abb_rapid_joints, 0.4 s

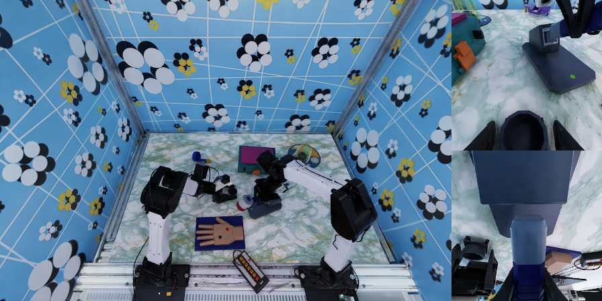R joints 33 105 78 -59 -22 101, 264 -65 86, -15 35 -93, -93 -38 1, 25. L joints -18 120 53 17 61 47, 336 41 25, 2 -93 -37, -100 -2 0, 61. Camera -119 67 883, 64 0 -77, 1 -100 0
T_ROB_R: MoveAbsJ [32.8,104.7,78.0,-59.3,-21.8,100.5], vmax, fine, tool0;
T_ROB_R: g_MoveTo 25.0;
T_ROB_L: MoveAbsJ [-17.6,119.7,52.9,17.2,61.2,46.6], vmax, fine, tool0;
T_ROB_L: g_MoveTo 60.5;

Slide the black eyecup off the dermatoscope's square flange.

T_ROB_R: MoveAbsJ [32.8,104.7,77.8,-58.6,-22.2,100.8], vmax, fine, tool0;
T_ROB_R: g_MoveTo 0.0;
T_ROB_L: MoveAbsJ [-17.2,120.0,53.3,17.1,62.9,46.7], vmax, fine, tool0;
T_ROB_L: g_MoveTo 61.9;
